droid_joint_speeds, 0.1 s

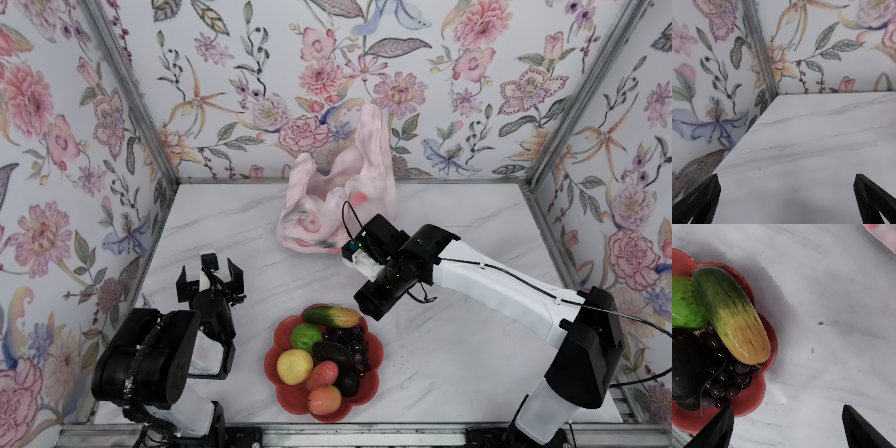R joints 48 97 86 -62 2 -1, 253 -27 155, 19 20 -96, 74 -67 1, 77. L joints -3 91 9 76 -25 9, 346 358 122, 92 37 -9, 35 -92 -20, 95. Camera -135 59 868, 64 0 -77, 0 -100 0

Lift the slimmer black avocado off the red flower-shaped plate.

[0.26, 0.54, 0.68, -0.42, -0.20, 0.02, 0.20, 0.00, 0.00, 0.00, 0.00, 0.00, 0.00, 0.00]
